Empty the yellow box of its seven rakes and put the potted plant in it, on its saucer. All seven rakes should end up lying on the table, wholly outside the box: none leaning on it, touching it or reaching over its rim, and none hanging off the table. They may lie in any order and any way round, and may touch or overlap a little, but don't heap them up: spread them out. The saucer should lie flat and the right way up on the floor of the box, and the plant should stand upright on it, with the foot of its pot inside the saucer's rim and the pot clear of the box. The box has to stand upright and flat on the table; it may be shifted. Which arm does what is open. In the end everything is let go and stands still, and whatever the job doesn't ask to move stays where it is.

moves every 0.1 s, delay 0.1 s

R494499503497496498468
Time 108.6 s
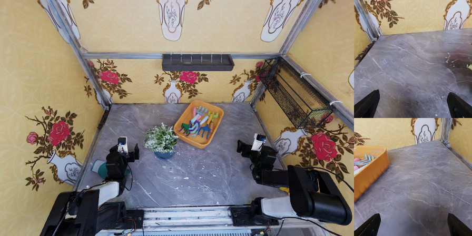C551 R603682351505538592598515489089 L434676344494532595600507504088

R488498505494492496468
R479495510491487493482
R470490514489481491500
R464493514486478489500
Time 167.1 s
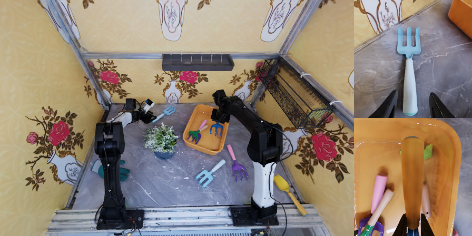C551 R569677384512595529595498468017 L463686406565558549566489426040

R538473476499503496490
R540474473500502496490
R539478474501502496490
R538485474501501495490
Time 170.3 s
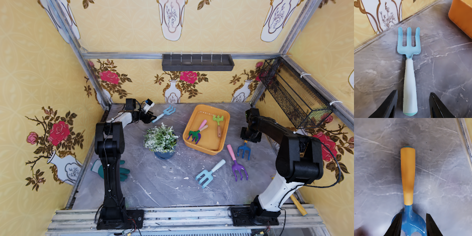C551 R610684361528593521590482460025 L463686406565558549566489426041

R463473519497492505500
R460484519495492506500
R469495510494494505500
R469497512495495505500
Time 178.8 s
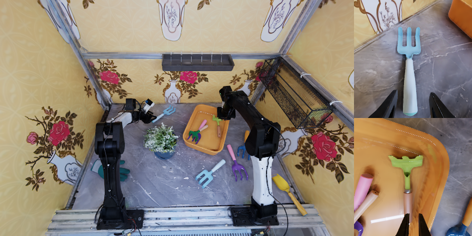C551 R576677389510597523599493486022 L463686406565558549566489426041

R493526509
R493536513501498501500
R493545516
R494539513
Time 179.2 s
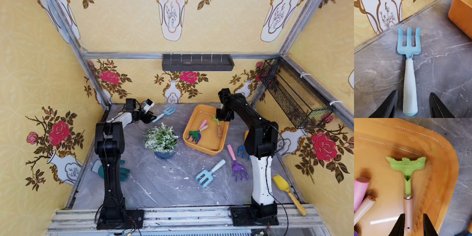C551 R576685391511597523599492486023 L463686406565558549566489426041

R495535513
R497530513503498501500
R497526513503498501500
R498527511502498501500
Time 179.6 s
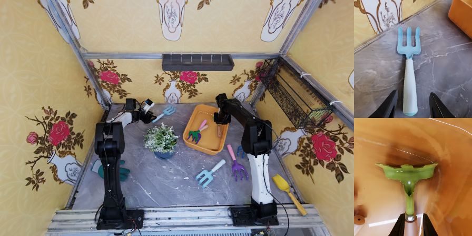C551 R576695393511597523599492486023 L463686406565558549566489426041

R498519508
R498511505
R498505503
R498503503
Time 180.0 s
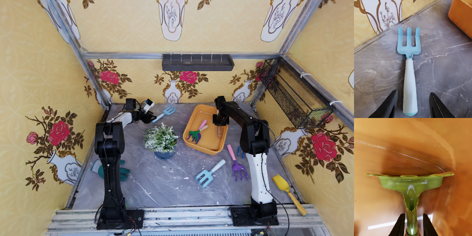C551 R575700395511597523599492486023 L463686406565558549566489426041

R498503501
R498503500
R498503499
hold
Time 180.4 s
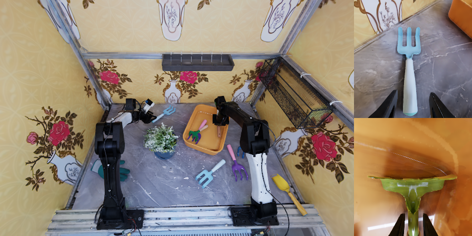C551 R575700396510596524599493487023 L463686406565558549566489426041

R499501500500499500483
R500501500500499500483
R500501500500500500489
R501501500500500500490
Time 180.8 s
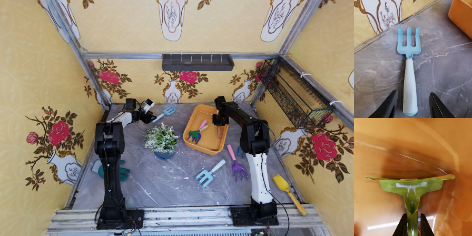C551 R575700396509596525599493488016 L463686406565558549566489426041

R500488498500500500490
R500476497
R501458489
R502440483
R502425482
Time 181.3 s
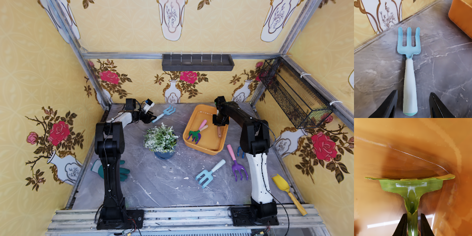C551 R575699393510597520599492489016 L463686406565558549566489426041

R502430489504500501490
R502428491505500501490
R501446494504500500490
R501460494
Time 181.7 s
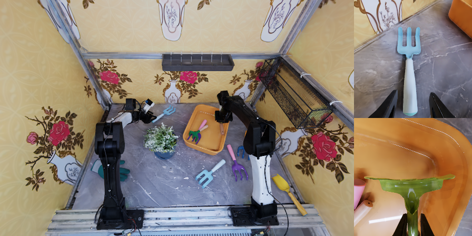C551 R575686391509597522599493489016 L463686406565558549566489426041

R501469495
R502471497504501500490
R501471500505501500490
R501470501505501501490
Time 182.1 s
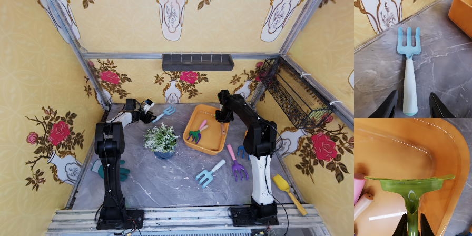C551 R576684389510598520599492489016 L463686406565558549566489426041

R501472501505501501490
R501478502505501500490
R500489501
hold
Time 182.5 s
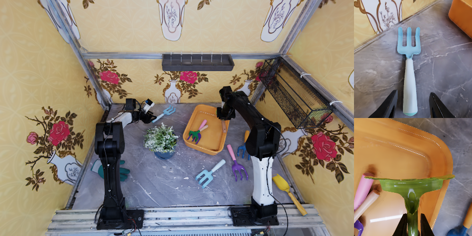C551 R576676389509596525599494489016 L463686406565558549566489426041

R501507500
R501508500
R501508500
R501508500
R500507500
R500507500
R500507500
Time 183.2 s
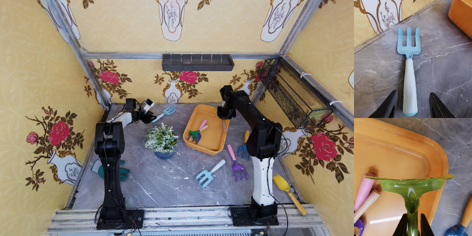C551 R576675389510596526599493488016 L463686406565558549566489426041

R500507500
R500507500
R500506500
R500506500
R500504500
R500502500
hold
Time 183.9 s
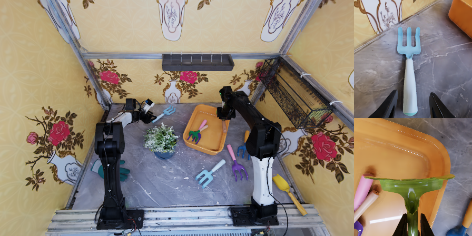C551 R576677389510596524599493488016 L463686406565558549566489426041

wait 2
R510490498500502500490 L509490499499500505493
R519480497501504500490 L518481498498500509493
R531479495502506500490 L528474497498500512500
R542479494503508501490 L540467496500501514500
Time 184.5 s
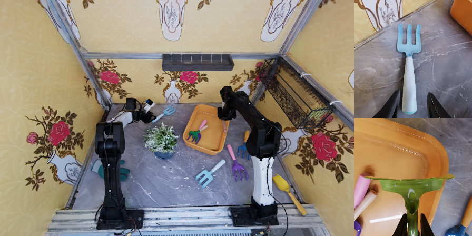C551 R578677389510597523599493487016 L465686405562562548567489427034

R547478493504508501490 L543465493500501515500
R533476494505505501490 L528469495501500512500
R527480499506503501490 L524472494501499512500
R526488501506502500490 L525477491500498512500
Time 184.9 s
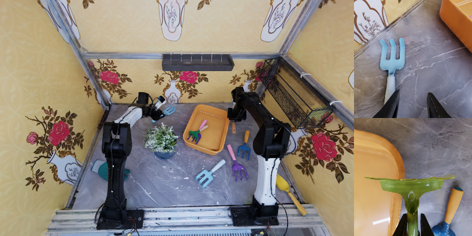C551 R593678386513597520597492475016 L479680404557569545564496424034

R530497500505502500490 L531476490500498513500
R524495500505502500490 L529476491501499510500
R524499503506503501490 L532477489501499510500
R519503506507502501490 L530481487501498510500
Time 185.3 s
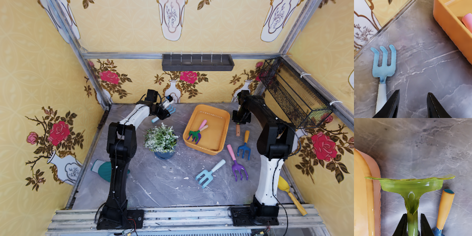C551 R602683385515597518595491470016 L489677401550575543563503422034

R519512506506503501490 L533481486501498512500
R513506506506501500490 L525482490502497509500
R508507508506501500490 L528485487502498509500
R505513508504502500490 L527494484501497509500
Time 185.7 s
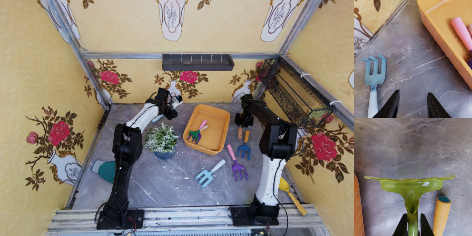C551 R608690385516597519593492465016 L502673396543579543561510421034

R503520507503502501490 L531494481502497510500
R503518505 L525492487503497508500
R502519503 L527491485504498508500
R502516503 L526493484504497508500
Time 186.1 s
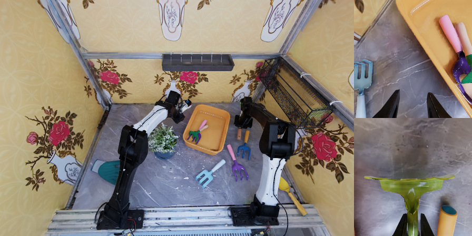C551 R608695386516597520593492464016 L510675391537583542559514421034

R501514504 L529495481504497508500
R500510504 L522495485504497507500
R500506502 L525497481504498507500
R500502502 L524500480505497507500
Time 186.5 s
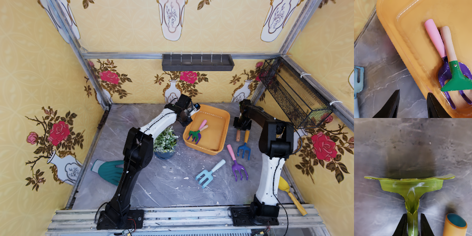C551 R609700386516597521593492464016 L521675384532584544556521420034

L526503477505497507500
L520502481504497506500
L522499481506497505500
L523498481507496505500
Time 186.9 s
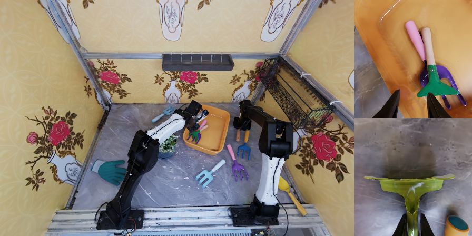C551 R609700387516596521593493464016 L530678376527585545553526419034

L523500480507496505500
R500500500500500500520 L516497487506496503500
R500500500500500500520 L507496495505496501500
R499500500500500500516 L498496503504496501500
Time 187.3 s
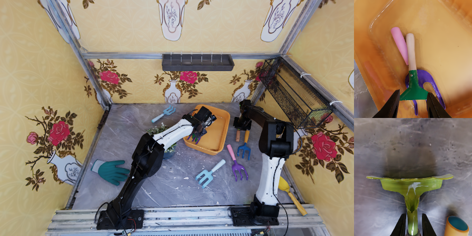C551 R609700387516596522593493464035 L537679369524585548552531420034

L494495506504495501500
R498489498 L495493506504496500500
R497481496 L496493506503496500500
R497477495 L497494504503497500500
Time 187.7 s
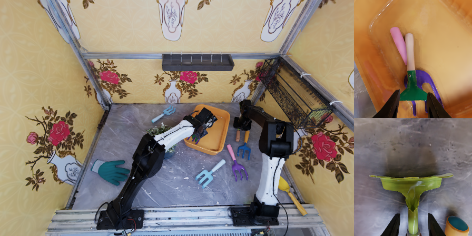C551 R609700386515597521593493463036 L536680370522584549553532422034

R497471496 L498493503
R498465499 L499494503
R498461501503500500500 L499495501
R499458504505500499500 L499495500
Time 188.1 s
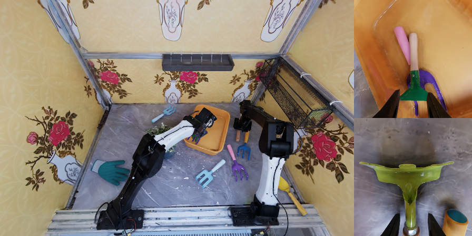C551 R609699384515597517593492463036 L536680371520583551554534423034

R498460504505500499500 L500496500
R498463503505500499500 L500497500
R498465502504500499500
R498465502504500499500
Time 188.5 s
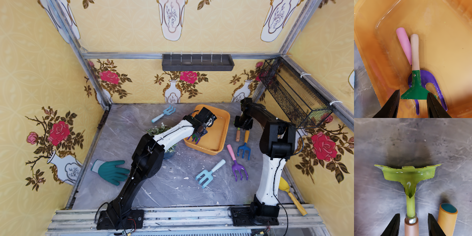C551 R609695384515597518593493463036 L536678371521583552555534424034

R498466503504499499500
R498468503505499499500
R498470504505499499500
R499472504505499499500
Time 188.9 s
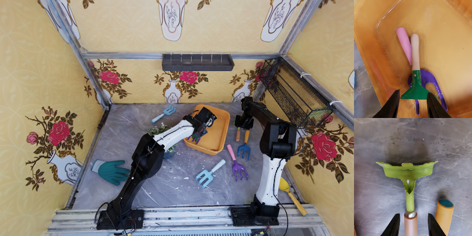C551 R609693384515597517592492463036 L536678371521583552555534424034

R498474504505499499500
R498474504505499499500
R499476504504499499500
R499483504503499499500
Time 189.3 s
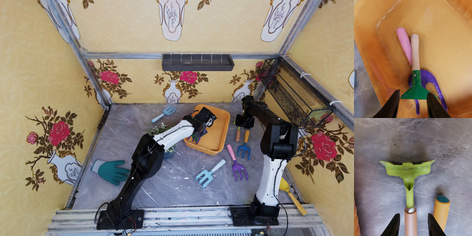C551 R609689384515597519592493463036 L536678371521583552555534424034

R498493502
R498503498
R499507497
R500506498
